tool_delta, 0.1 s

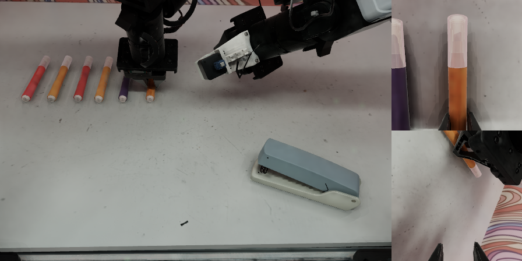R 61 325 506, -54 64 55, -43 -77 47, 31. L -74 396 517, -3 94 33, 100 2 2, 14. Camera 411, 2 71 70, 100 -3 0

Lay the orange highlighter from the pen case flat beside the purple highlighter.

R500500500500500500502 L500499497500500500518
